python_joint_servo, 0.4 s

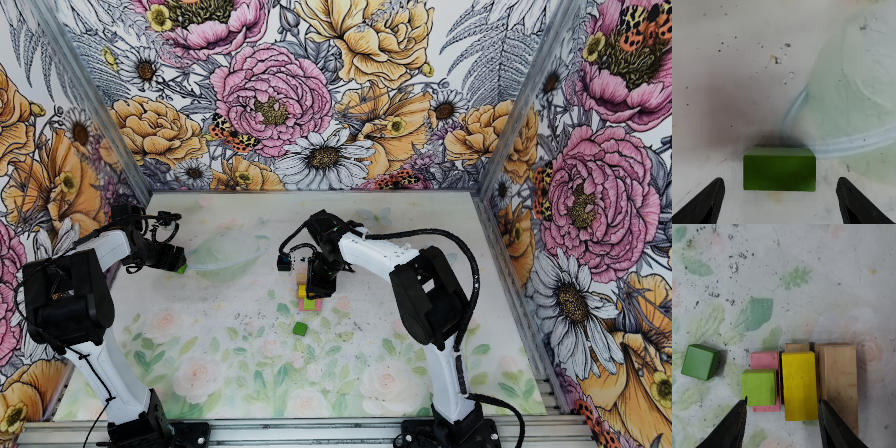R joints 35 119 89 -46 -19 -50, 336 -4 69, 1 40 -91, 100 -4 -1, 52. L joints 16 112 74 -29 11 26, 437 397 57, 44 -7 -90, -20 -98 -2, 82. Camera -139 -58 884, 65 -1 -76, -1 -100 0
right.servo_j([0.604, 2.074, 1.561, -0.806, -0.331, -0.874])
right.gripper.move(0.052)
left.servo_j([0.286, 1.948, 1.299, -0.504, 0.194, 0.452])
left.gripper.move(0.082)

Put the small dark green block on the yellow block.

right.servo_j([0.738, 1.878, 1.294, -0.602, -0.240, -0.565])
right.gripper.move(0.053)
left.servo_j([0.286, 1.948, 1.299, -0.504, 0.193, 0.452])
left.gripper.move(0.083)
